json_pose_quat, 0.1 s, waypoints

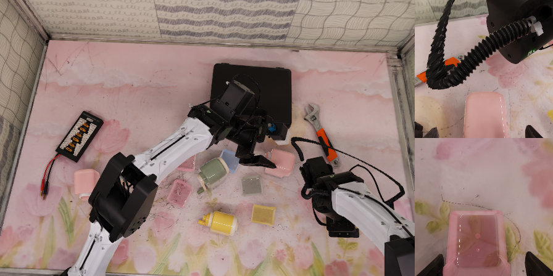R 208 -344 33, -5 -60 -80, -100 5 3, 77. L 351 -137 113, -22 -84 -50, -97 25 -1, 77. Camera 77 22 911, 35 1 -94, 5 -100 0
{"right": {"position": [0.208, -0.344, 0.033], "rotation": [0.240, 0.658, -0.682, 0.210], "gripper": 0.077}, "left": {"position": [0.351, -0.137, 0.113], "rotation": [0.393, 0.527, -0.687, 0.308], "gripper": 0.077}}

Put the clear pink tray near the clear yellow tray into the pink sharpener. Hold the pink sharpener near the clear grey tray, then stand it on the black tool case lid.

{"right": {"position": [0.214, -0.340, 0.022], "rotation": [0.224, 0.655, -0.689, 0.213]}, "left": {"position": [0.344, -0.148, 0.079], "rotation": [0.392, 0.532, -0.684, 0.308], "gripper": 0.076}}
